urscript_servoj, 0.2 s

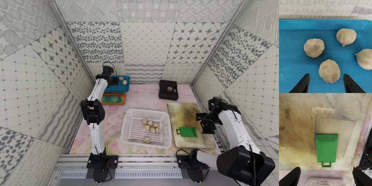R joints -20 74 65 -80 0 70, 189 -371 144, 0 0 -100, -100 1 0, 90. L joints -1 130 128 -48 0 1, 593 298 177, 64 -2 -77, -2 -100 1, 60. Camera -46 60 799, 63 0 -77, 0 -100 0
servoj([-0.3504, 1.2869, 1.1287, -1.4043, 0.0003, 1.2264]) # right
rq_move(10) # right
servoj([-0.0197, 2.2741, 2.2362, -0.8335, -0.0073, 0.0090]) # left
rq_move(90) # left

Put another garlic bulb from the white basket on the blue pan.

rq_move(8) # right
servoj([-0.0732, 2.1027, 2.1113, -0.9242, -0.0399, -0.0614]) # left
rq_move(88) # left
